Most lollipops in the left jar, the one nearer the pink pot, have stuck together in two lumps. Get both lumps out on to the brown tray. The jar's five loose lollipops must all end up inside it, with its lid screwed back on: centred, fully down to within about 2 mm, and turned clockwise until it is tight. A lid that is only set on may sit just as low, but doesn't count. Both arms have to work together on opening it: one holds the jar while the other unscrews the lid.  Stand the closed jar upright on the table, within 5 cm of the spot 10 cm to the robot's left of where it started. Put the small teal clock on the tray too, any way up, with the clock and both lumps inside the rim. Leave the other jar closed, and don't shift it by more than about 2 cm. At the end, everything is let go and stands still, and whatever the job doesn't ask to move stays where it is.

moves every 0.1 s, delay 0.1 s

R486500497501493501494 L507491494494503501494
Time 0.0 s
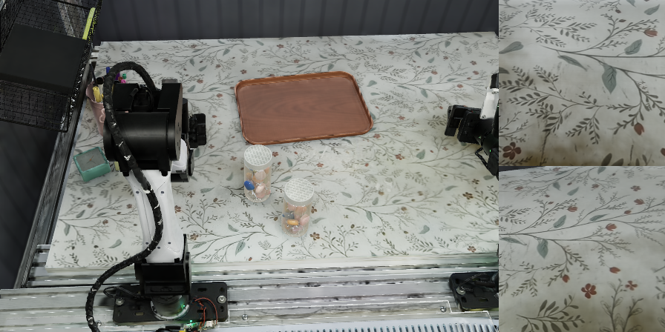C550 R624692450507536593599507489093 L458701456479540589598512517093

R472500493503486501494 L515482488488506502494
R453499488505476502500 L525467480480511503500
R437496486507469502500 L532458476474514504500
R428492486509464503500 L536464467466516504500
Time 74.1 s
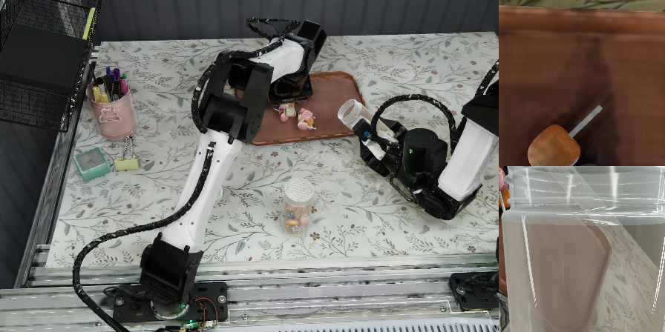C550 R568694441470518594565432534053 L522713483488588545598504517033

L500501498499500500492
L499500499499500500492
L499500499499500500492
L499500498499500500492
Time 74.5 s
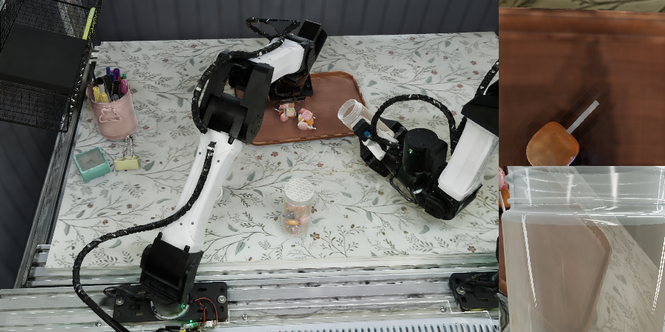C550 R568694441470518594565432534053 L522713483489588546599504516022

L499500498499500500492
L499500498499499500492
L498500498499499500495
L499500498499499501506
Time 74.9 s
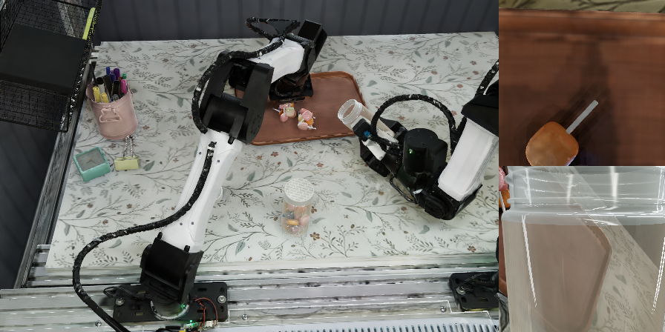C550 R568694441470518594565432534053 L522713483489588546599504516021

L499500498
L499500498
L499500498
L499501498
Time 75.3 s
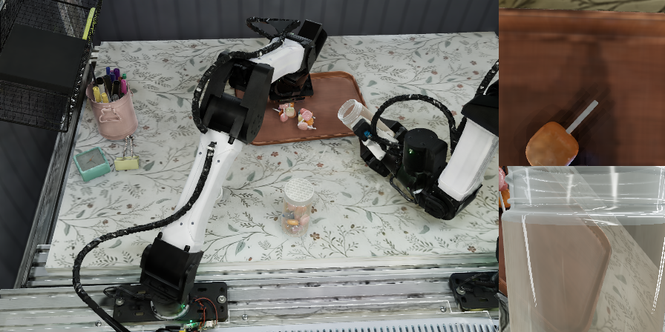C550 R568694441470518594565432534053 L522713483489588545599504516021

L499500498
L499501498
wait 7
L499491499
L499481499
L500466500501501500500
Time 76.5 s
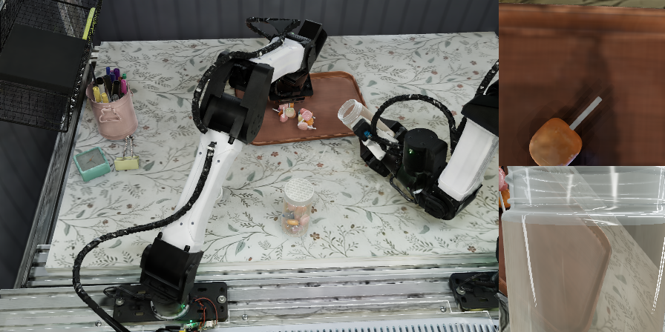C550 R568694441470518594565432534053 L521713482488589543598505517021

L503451505503502498500
L509436506507510496500
L513426506509518494500
L517430497510533493500
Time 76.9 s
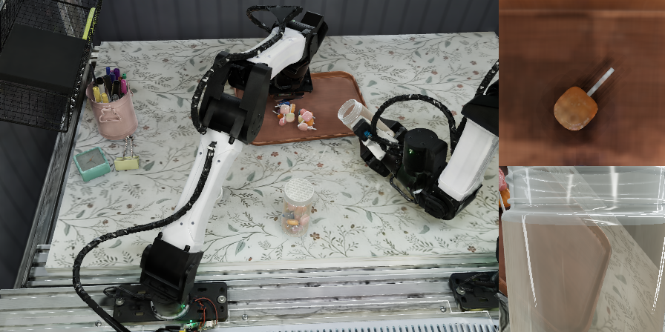C550 R568694441470518594565432534053 L521708479487592537599509513021

L522424492513546490500
L528423490515555487500
L533423495518560484500
L533428498519563483500
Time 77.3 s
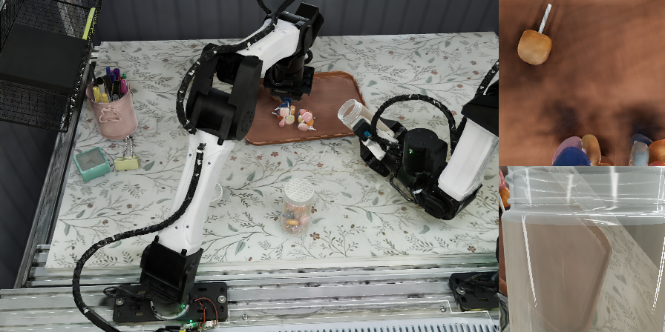C550 R568694441470518594565432534053 L525698468505594533596504472021

L531434494518564484500
L532436488517565485500
L533435481517565485500
L536435476517563483500
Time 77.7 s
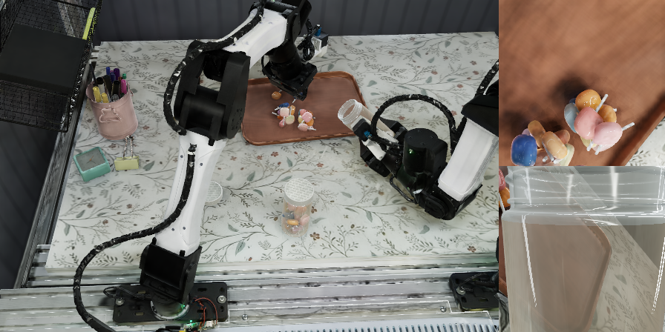C550 R568694441470518594565432534053 L533687460537591519559494419021

L536447469515561484500
L534464463512557487500
L534474460510554488500
L532479466509544489500
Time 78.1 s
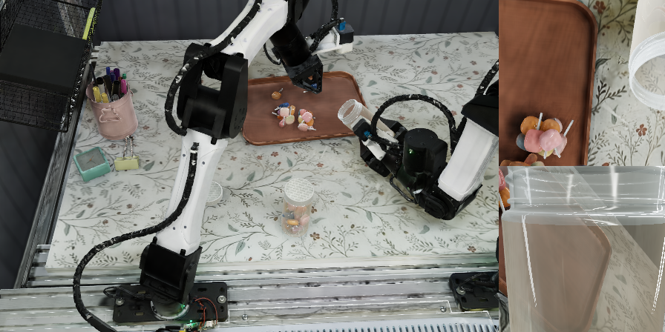C550 R568694441470518594565432534053 L539679451550586502515494401021

L530480473509534489500
L523484485509521489500
L519487496509512490500
L518490503509507490500
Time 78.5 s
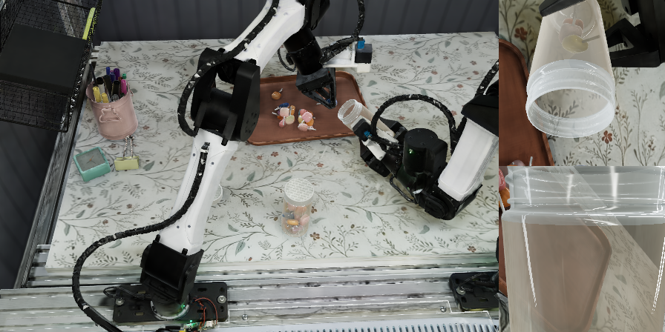C550 R568694441470518594565432534053 L545680441551585485483493402021

L519490507510504490500
L521490508510503490500
L522488509510503489500
L521483511511502489500
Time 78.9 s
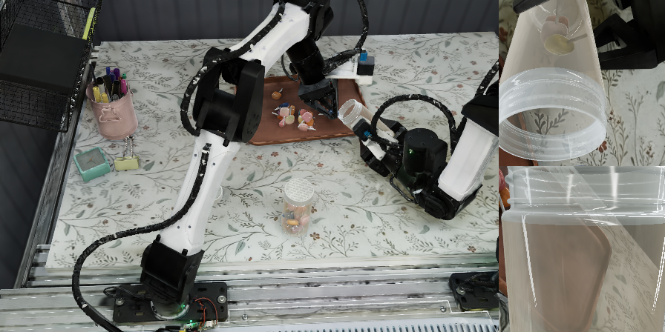C550 R568694441470518594565432534053 L546685439550585482480491402021

L518482511511501489500
L516480511510501490500
L514477510510501490500
R500496500 L514474510510501489500
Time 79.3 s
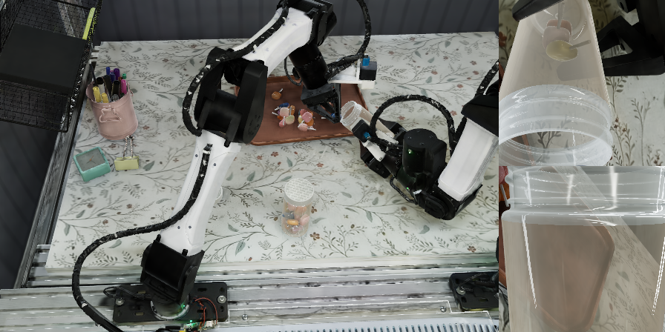C550 R568695441470519594564431534053 L548687439550585482480492402021

R500496500 L514474510510501490500
R500496500 L514474510510501490500
R499497500 L513474508509501491500
R500498500 L510476506508501492500
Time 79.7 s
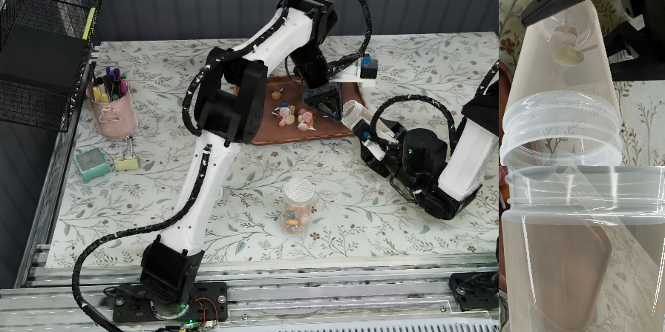C550 R568695441471518594565431533053 L549686440552584485479495402021

L507481505506501494500
R501504499 L502489504503500497500
R500505499 L500498503
R500505499 L499502502
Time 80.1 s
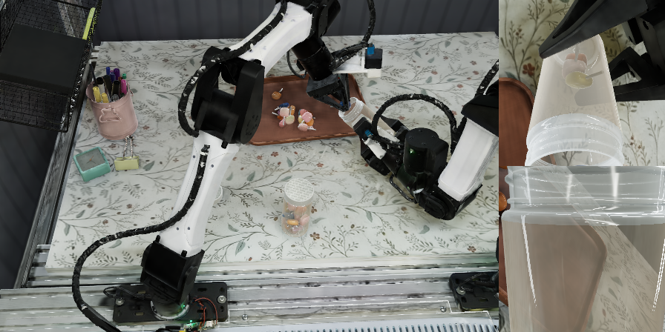C550 R568693442470516594566432532053 L552680441558581489478502402021

R501505499 L499502502
R501505499 L499502502
R501504499 L499502502
R500504499 L499504501
R500504499 L498506500
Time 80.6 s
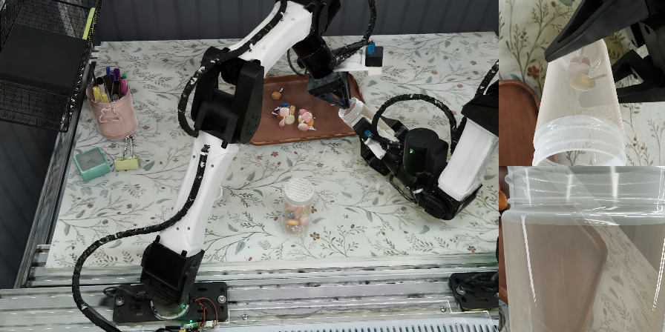C550 R568694441471516594566432532053 L552679442558581490478504403021

R500502500 L498507499
L498506499
L499506499
L499506500
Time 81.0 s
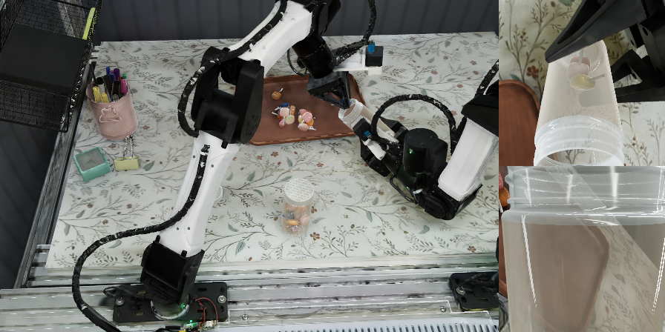C550 R568694441471517594565432533053 L552679441558581490478503403021

L499506500
L499505500
L500504500
L500503500
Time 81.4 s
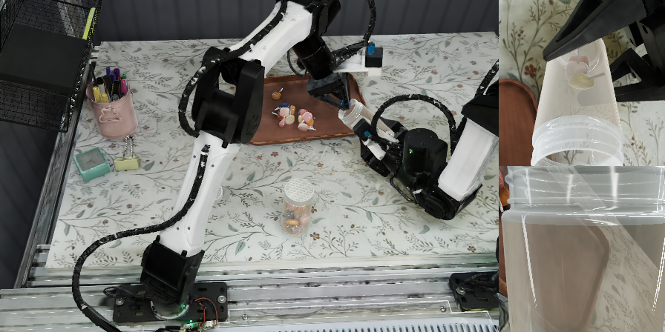C550 R568694441470518594565432533053 L552680441558581489478503402021

L499503500
L499502500
hold
hold
L499501500500500500514
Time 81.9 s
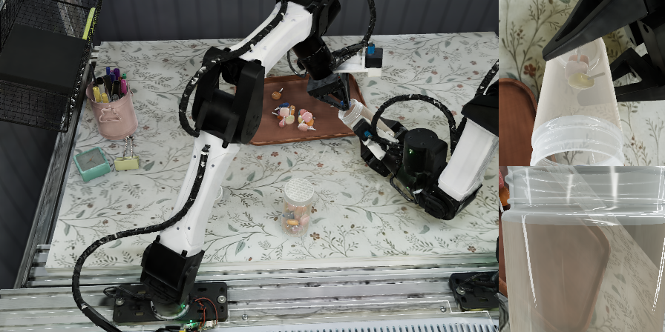C550 R568694441470518594565432533053 L552680441558581489478502402021

L500501500500500500506
hold
L500499501
L490490504501499500500
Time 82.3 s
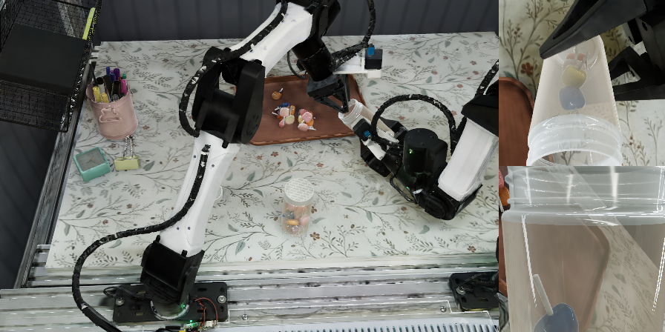C550 R568694441470518594565432533053 L552681441557581488478501402027

L481481507501498500500
L469480519501489500508
L459482531501480501508
L455497542500468502500
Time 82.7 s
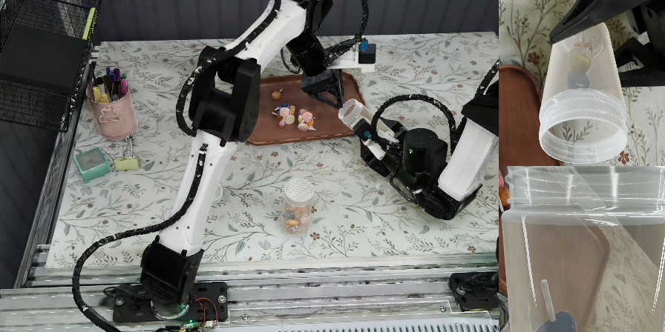C550 R568694441470518594565432533053 L547679444557581490483500401032

L455505549502458503500
L459508556504452503500
L462506565507449503500
L463505571509447502500
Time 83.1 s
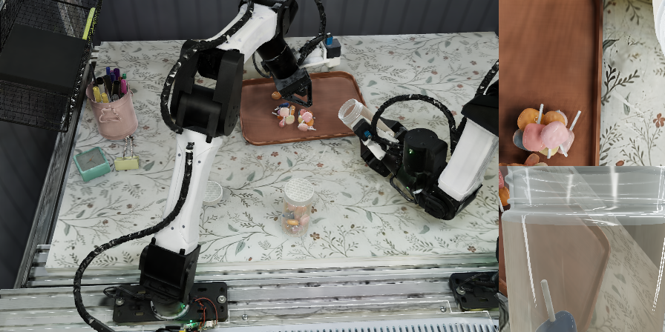C550 R568694441470518594565432533053 L532689456551586506522494403034

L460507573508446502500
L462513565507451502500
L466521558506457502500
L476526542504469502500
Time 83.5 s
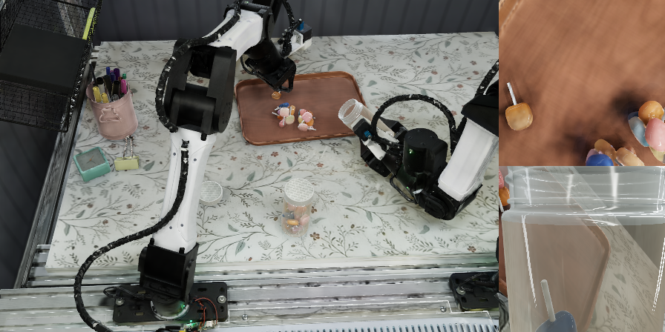C550 R568694441470518594565432533053 L522694474538587532565500424034

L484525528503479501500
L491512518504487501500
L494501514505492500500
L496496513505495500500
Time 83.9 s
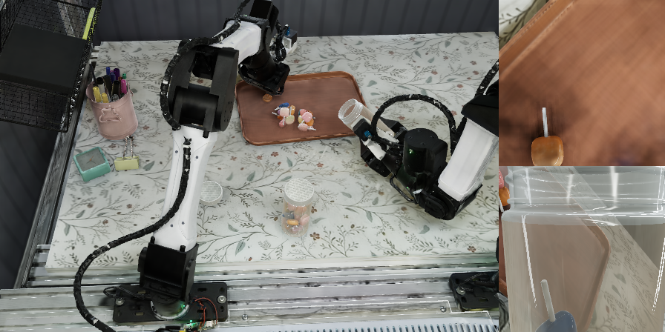C550 R568694441470518594565432533053 L517703481529588538579501438034

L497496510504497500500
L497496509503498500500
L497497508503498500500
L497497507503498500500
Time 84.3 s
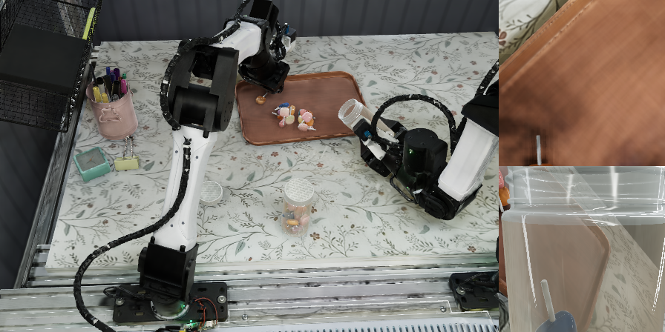C550 R568694441470518594565432533053 L517702482528587540580502440034

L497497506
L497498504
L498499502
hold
